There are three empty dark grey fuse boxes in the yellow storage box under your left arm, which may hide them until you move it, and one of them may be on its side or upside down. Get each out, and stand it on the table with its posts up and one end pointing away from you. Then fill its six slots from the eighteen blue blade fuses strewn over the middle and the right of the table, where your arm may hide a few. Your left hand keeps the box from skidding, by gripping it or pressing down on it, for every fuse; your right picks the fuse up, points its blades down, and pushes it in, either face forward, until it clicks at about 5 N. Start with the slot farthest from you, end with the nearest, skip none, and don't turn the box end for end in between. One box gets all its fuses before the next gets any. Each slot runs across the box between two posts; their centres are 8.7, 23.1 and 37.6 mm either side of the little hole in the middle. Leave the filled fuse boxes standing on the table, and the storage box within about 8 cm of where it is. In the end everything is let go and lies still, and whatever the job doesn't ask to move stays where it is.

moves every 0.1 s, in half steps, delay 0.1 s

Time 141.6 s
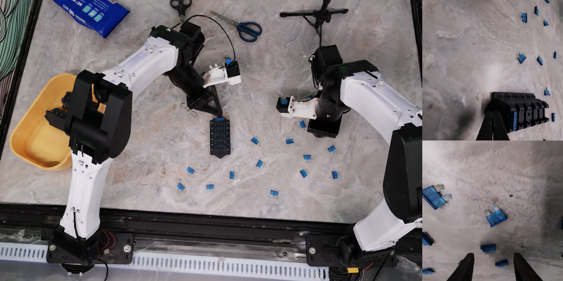C572 R566706329510599500527497596041 L502705339558571462510447416000

R499502488487474471500
R503498488490480477500
R507494489493488487500
R505494491493492493500
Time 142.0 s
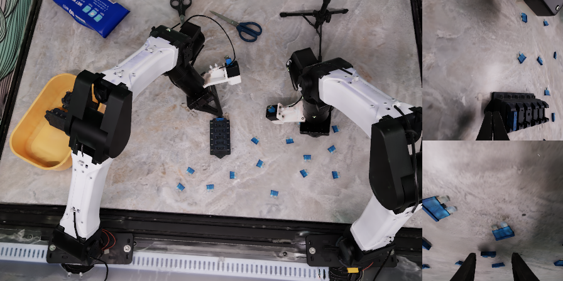C572 R565708328524597498516498599038 L502705339558571462510447416000

R501494492494494497500
R499496492494494499500
R499496490494494499500
R497496490494494501500
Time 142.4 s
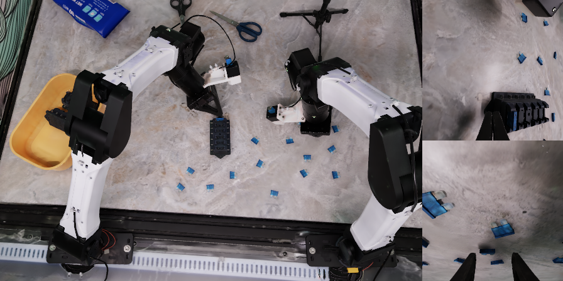C572 R565707329526596498515498599038 L502705339558571462510447416000

R497496490494494501500
R497498494
R498498496
hold
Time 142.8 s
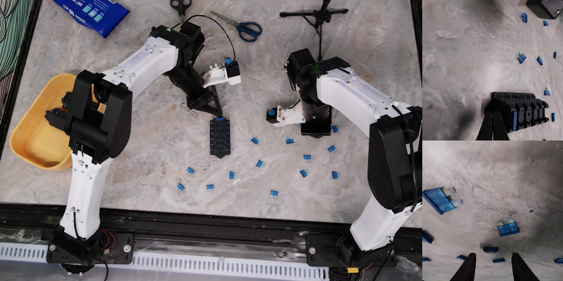C572 R565707328527596497512500599038 L502705339558571462510447416000

hold
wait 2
L502500496498502500500
R500502500 L503502494496502498500
R500506498 L505506489494502499500
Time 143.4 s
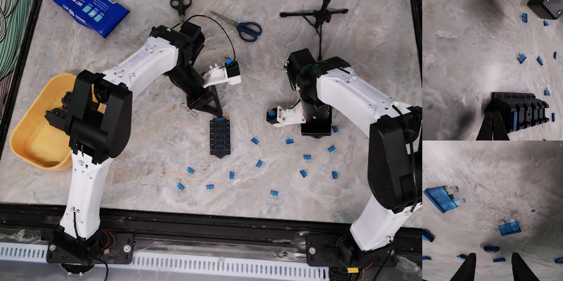C572 R565707327527596496512501599038 L503705339558571462510447416000

R502510496 L505508485492502499500
R502512496 L503510486492502499500
R502516496502502500500 L503510486492500499500
R502518496 L501508488492500499500
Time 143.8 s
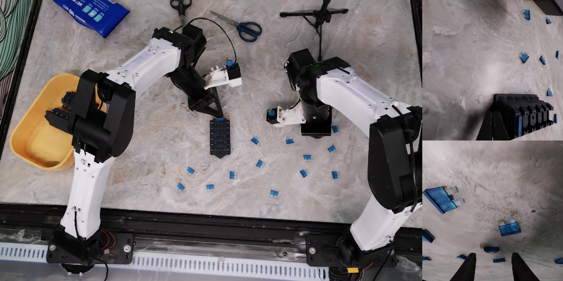C572 R565707327527596496512500599038 L503707338558571460510445417000

R502518496 L501508488492500499500
R500516498 L501506488492500499500
R502514498 L501504490492500499500
R502514498 L501504490494500499500
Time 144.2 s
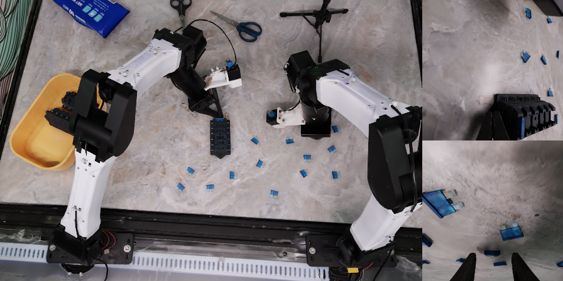C572 R565708327527596497512500599038 L503708338558571459510444417000

R502512496 L499504490494500501500
R502512496 L499504490
R502512496 L499504490
R502512496 L495512490
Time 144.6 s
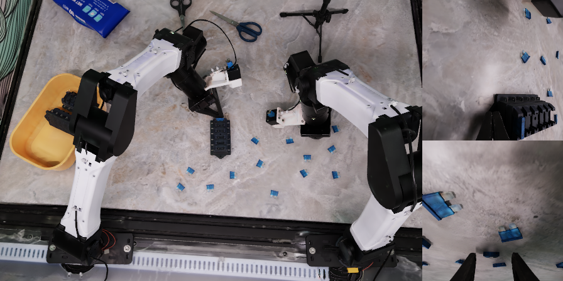C572 R565709327527596497512500599038 L503708338558570459510444418000

R502508496 L491518493496502504500
R502504498 L491518493497502506500
L487524495499502508500
L486528497499502510500
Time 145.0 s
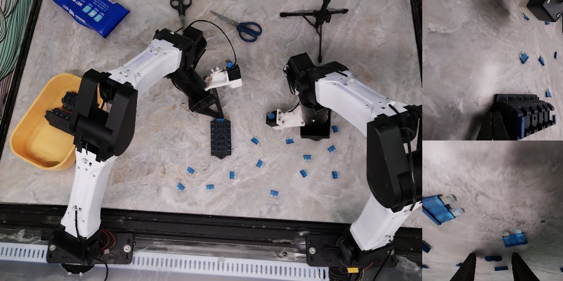C572 R565710327527596497512500599038 L503708337558570458510443418000

L482534498501502512500
L480538498501502514500
L476544500502502516500
L476544500502502516500
L478542498502502516500
L478542498501502514500
L478542498501502514500
L478542498501502514500
L478542498501502514500
L478542498501502514500
L478542498501502514500
L478542498502502516500
L490500503507502505500
L503456510512500495500
L501450512513500493500
L498444516517500492500
L496424520523500490500
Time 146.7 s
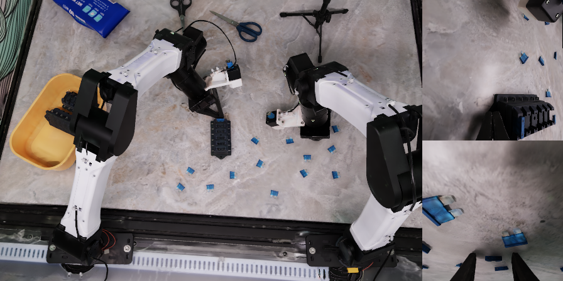C572 R565710327527596497512500599038 L503708337559570458509443418000

L493408527527500487500
L492416523523502490500
L494436517518502494500
L493468509510500499500
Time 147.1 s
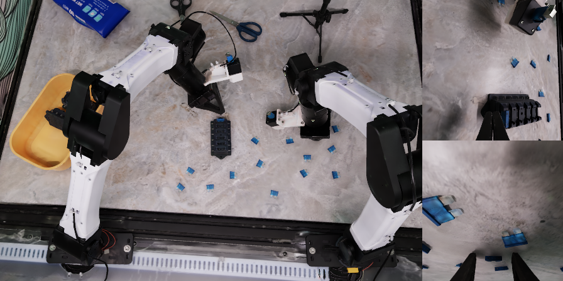C572 R565710327527596497512500599038 L504701339561570462507448415000

L494486503504500502500
L494494503
L496500500502500504500
L494506499
L494512499500500504500
L494516497499500506500
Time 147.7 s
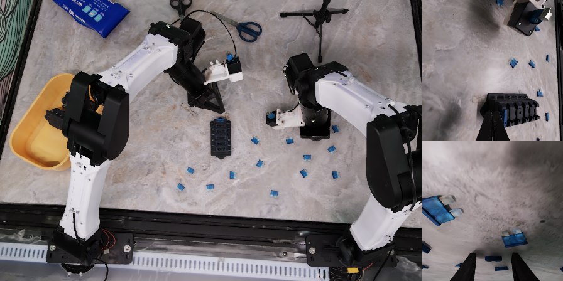C572 R565710327527596497512500599038 L504701338560570462507448415000

L496516500
L498518498499500506500
L498516498
L498510498
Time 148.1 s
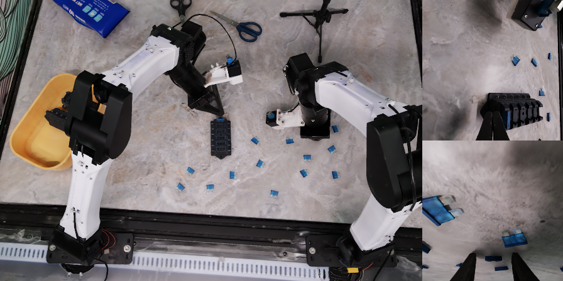C572 R565710327527596497512500599038 L504703338559570460508446416000

L498504502
L496502502
L496502504
L496502504
L496502504
L498502502
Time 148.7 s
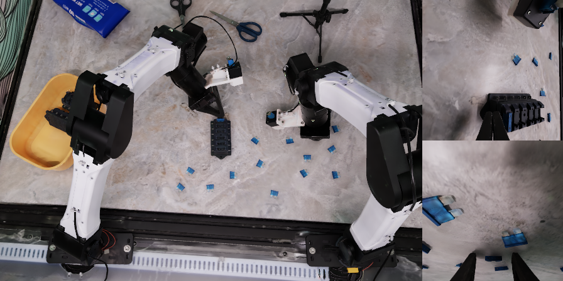C572 R565710327527596497512500599038 L504704337558570460508445417000

L498500502
L498496502
L500494504
L500492502
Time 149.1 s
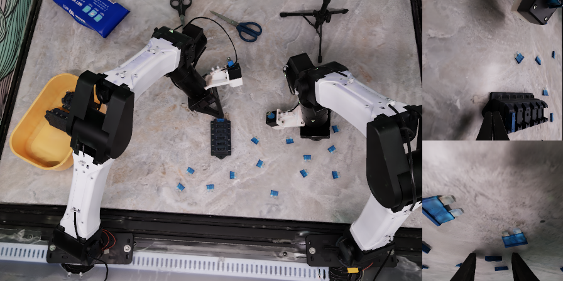C572 R565710327527596497512500599038 L503705337558571460509446416000

L502492502
L502492502
L500492502
L500492502
L500492502
L500492502
L500492502
L502492502
L500492502
L500492502
L500494502
L500494500
L500496500
hold
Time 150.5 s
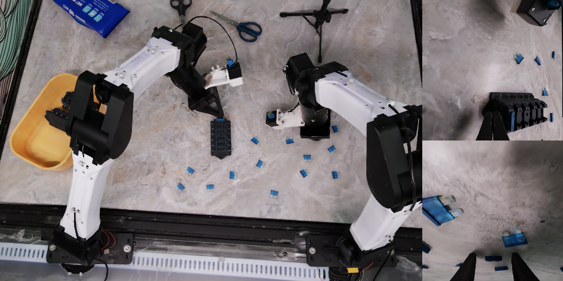C572 R565710327527596497512500599038 L503704338558571461509447416000

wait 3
L502502498
L504504496496500500500
L503510494
L505514491494500501500
L503520490492500501500
L503526490490500501500
L503530488490500501500
L503536488488500503500
L503534488488500503500
L503534488488500503500
L503534488490500501500
L503534488490502501500
L503534488490502501500
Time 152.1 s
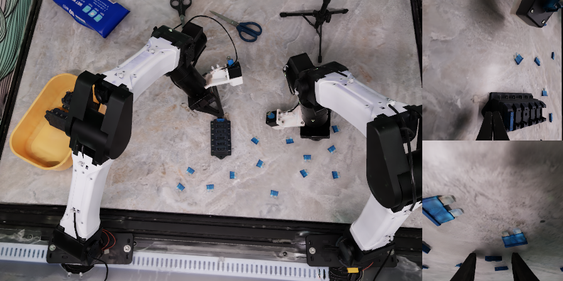C572 R565710327527596497512500599038 L503704338558571461509446416000

L503530488490500501500
L499524494494500503500
L494516499498500504500
L494516501
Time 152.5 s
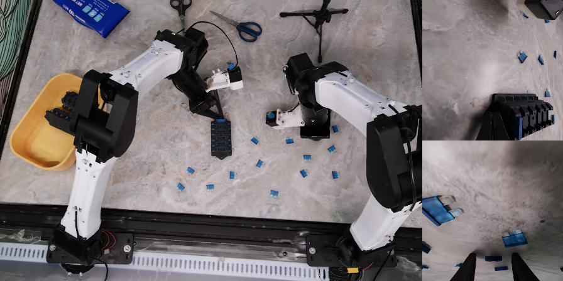C572 R565710327527596497512500599038 L504708336557570458510443418000

L490522501501502506500
L488528501501502508500
L484532504503502510500
L482538504503502512500
L478542504503502514500
L478542504503502514500
L478542504503502514500
L478542504503502514500
L478542504503502514500
L480540504503502514500
L480540504503502514500
L480540504503502514500
L480540504503502514500
L480540504503502514500
R500500500500500500470 L480540504503502514500
R500500500500500500470 L480540504503502514500
R501500494496500500485 L480540504503502514500
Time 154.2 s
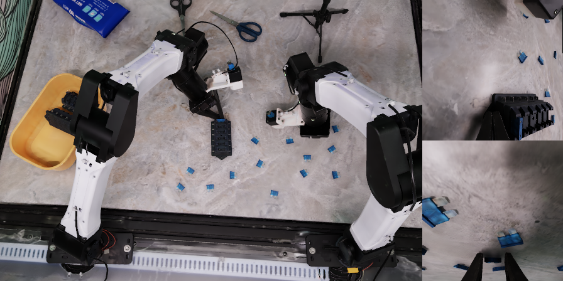C572 R565710328527596498512498599015 L504708336557570458510443419000

R501500492 L480540504503502514500
R501500492 L480540504503502514500
R501500492 L480540504503502514500
R499494492498504504500 L480540504503502514500
R497488492503506506500 L480540504503502514500
R491474493512514515500 L480540504503502514500
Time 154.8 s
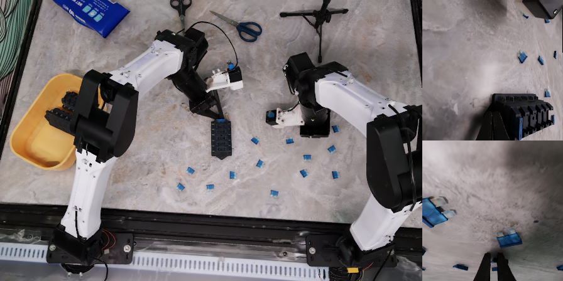C572 R565710328527596499512498599006 L504708336557570458510443419000

R485458491518522522500 L480540504503502514500
R476442500529528527500 L480540504503502514500
R467430515539534530500 L480540504503502514500
R457430516543536530500 L480540504503502514500
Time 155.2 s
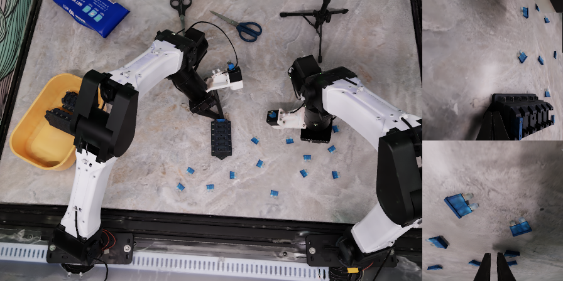C572 R563706324519598501521495598006 L504708336557570458510443419000

R449436517543536532500 L480540504503502514500
R439440518543538532500 L480540504503502514500
R430440519544538534500 L480540504503502514500
R424442522546538534500 L480540504503502514500
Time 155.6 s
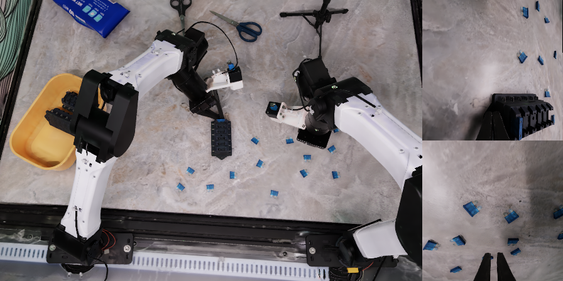C572 R558698322508599514539484591006 L504708336557570458510443419000

R422440524546540536500 L480540504503502514500
R418442524548540537500 L480540504503502514500
R414440527548542537500 L480540504503502514500
R412442529550544537500 L480540504503502514500
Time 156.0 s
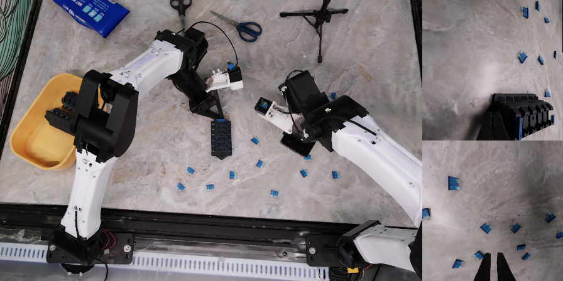C572 R546694320498596529554477581006 L504708336557570458510443419000

R413440533552546537500 L480540504503502514500
R415440537552548539500 L480540504503502514500
R417436538554550541500 L480540504503502514500
R418434540554550543500 L480540504503502514500
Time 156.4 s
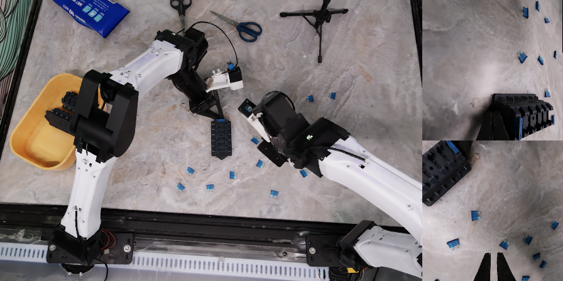C572 R533691318492590544568473568006 L504708336557570458510443419000

R418434540557550545500 L480540504503502514500
R422438542557550545500 L480540504503502514500
R424444544555550545500 L480540504503502514500
R430448545555550545500 L480540504503502514500
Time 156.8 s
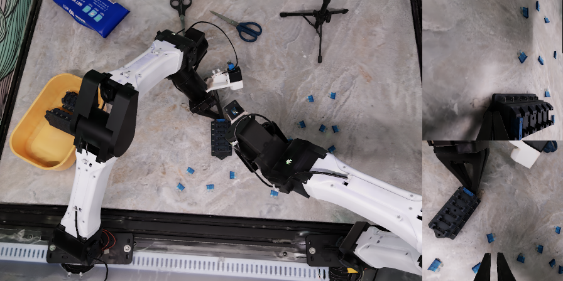C572 R521688318490579561582472550006 L504708336557570458510443419000

R434448543555550547500 L480540504503502514500
R440446544555550549500 L480540504503502514500
R444446542555550549500 L480540504503502514500
R452446543555550551500 L480540504503502514500
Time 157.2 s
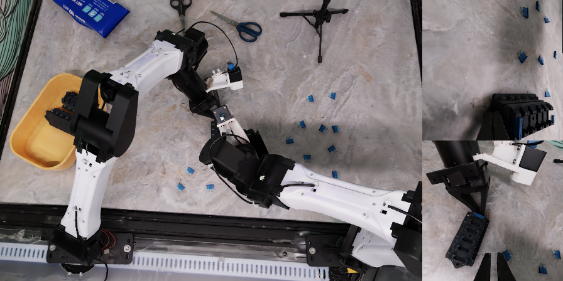C572 R512689319493565575592476530006 L504708336557570458510443419000

R456446543555548551500 L480540504503502514500
R464446546551542549500 L480540504503502514500
R470452545547536546500 L480540504503502514500
R476460545538528538500 L480540504503502514500
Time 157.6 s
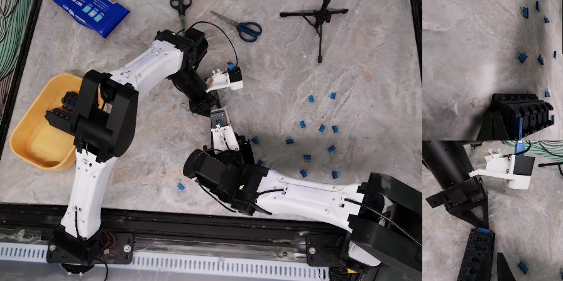C572 R508691322499552586598484511006 L504708336557570458510443419000

R482470540531520531500 L480540504503502514500
R485470532525514526500 L480540504503502514500
R491474527522512520500 L480540504503502514500
R492476525520510518500 L480540504503502514500
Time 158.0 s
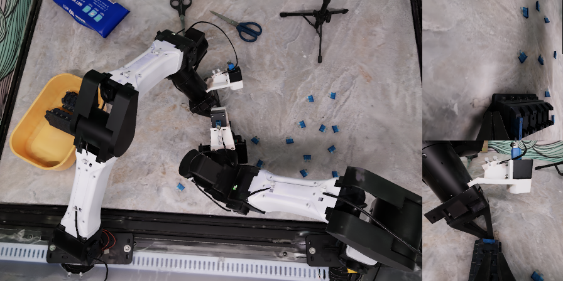C572 R505693325500545589599491505006 L504708336557570458510443419000

R494480525518510516500 L480540504503502514500
R496482524516510515500 L480540504503502514500
R497482526515510513500 L480540504503502514500
R496478522515510513500 L480540504503502514500
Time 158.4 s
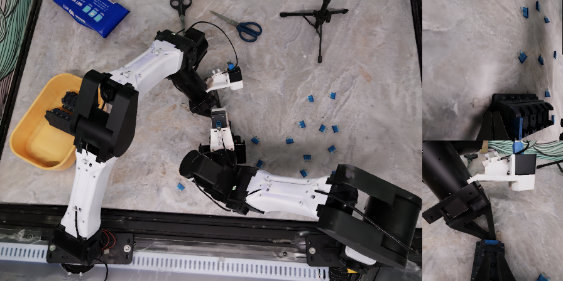C572 R505695326500544590600493504006 L504708336557570458510443419000

R498478520515508513500 L480540504503502514500
R498478518515508511500 L480540504503502514500
R498476518515508511500 L480540504503502514500
R496474520515508511500 L480540504503502514500
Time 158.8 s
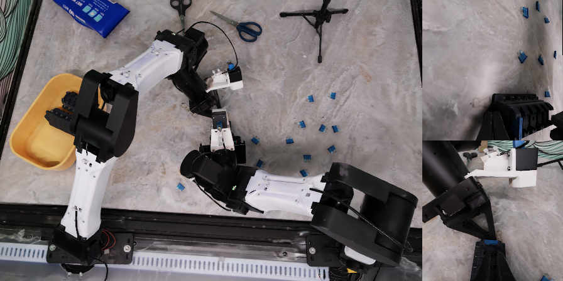C572 R505696326500544590600494503006 L504708336557570458510443419000

R498470518515508511500 L480540504503502514500
R498470518515508511500 L480540504503502514500
R498470518515508509500 L480540504503502514500
R498468518515508509500 L480540504503502514500
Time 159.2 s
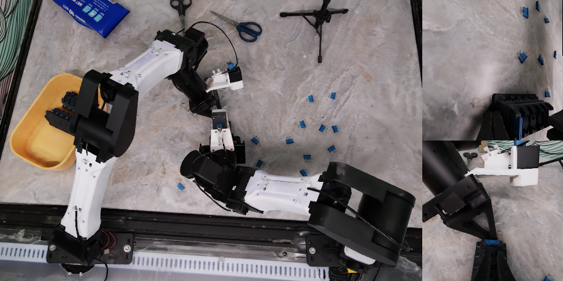C572 R504697326499543590600495503006 L504708336557570458510443419000

R500472516513508507500 L480540504503502514500
R497478512509506507500 L480540504503502514500
R497484508507504505500 L480540504503502514500
R494488505 L480540504503502514500
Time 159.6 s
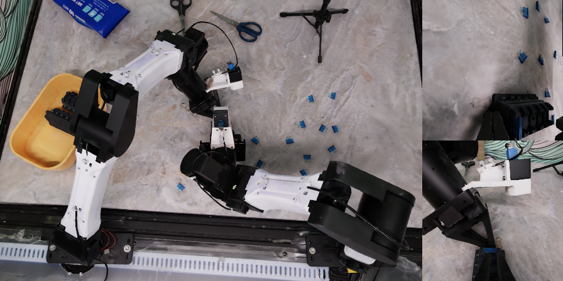C572 R505694328501539592600497500006 L504708336557570458510443419000

R494492503 L480540504503502514500
R494496503 L480540504503502514500
L480540504503502514500
L480540504503502514500
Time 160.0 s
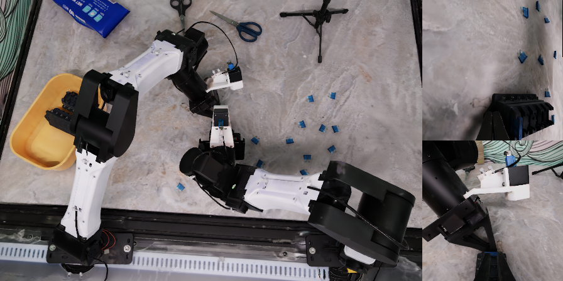C572 R504693329502537593600498499006 L504708336557570458510443419000

L480540504503502514500
L480540504503502514500
R500500498 L480540504503502514500
R500496498 L480540504503502514500
R500488498 L480540504503502514500
R500478500 L480540504503502514500
R502472496498496498500 L480540504503502514500
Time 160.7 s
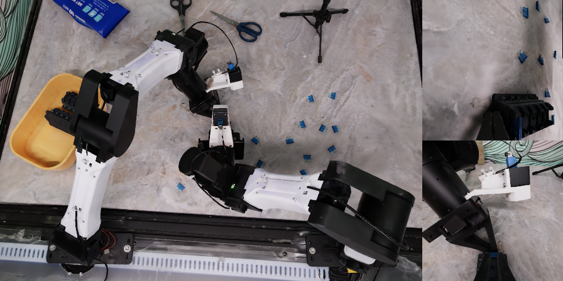C572 R504693329502537593600498499006 L504708336557570458510443419000

R501466492498494496500 L480540504503502514500
R500464482495484488500 L480540504503502514500
R497468472492474481500 L480540504503502514500
R494478462489464473500 L480540504503502514500
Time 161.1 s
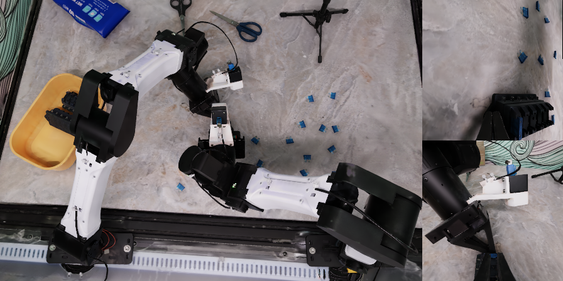C572 R504689328501538593600494501006 L504708336557570458510443419000

R498490456485460465500 L480540504503502514500
R499500454482456462500 L480540504503502514500
R499504452482454460500 L480540504503502514500
R501506452482452460500 L480540504503502514500
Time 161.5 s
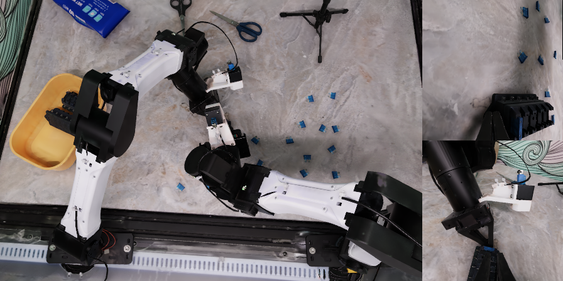C572 R504686325492542590597481517006 L504708336557570458510443419000

R503508451482452458500 L480540504503502514500
R503508451480450458500 L480540504503502514500
R505510453480450458500 L480540504503502514500
R510510457480452460505 L480540504503502514500
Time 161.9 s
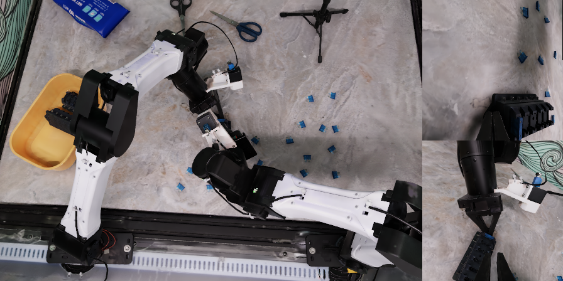C572 R505685321483551584586465538006 L504708336557570458510443419000

R512512459480452460505 L480540504503502514500
R516512462480452460508 L480540504503502514500
R517508466480452462505 L480540504503502514500
R515504466480452462507 L480540504503502514500
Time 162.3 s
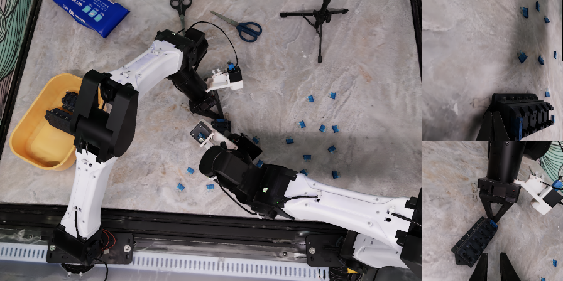C572 R507686316478562576567454557013 L504708336557570458510443419000

R513500469480452464505 L480540504503502514500
R511498471483452466507 L480540504503502514500
R515498470481452466505 L480540504503502514500
R517500472481452466507 L480540504503502514500
